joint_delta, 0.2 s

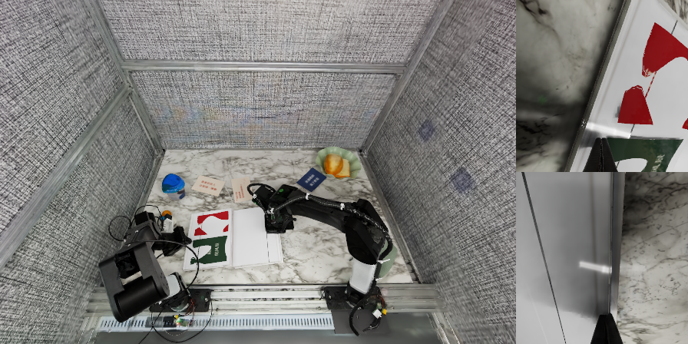R joints 51 107 82 -65 2 48, 223 -43 71, 3 -3 -100, 3 -100 3, 0. L joints 31 75 30 -42 35 1, 202 311 29, 33 -47 -82, 36 -74 57, 0. Camera -141 52 868, 64 -2 -77, -2 -100 2

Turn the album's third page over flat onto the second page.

R512530507506494511500 L497506493500497496500
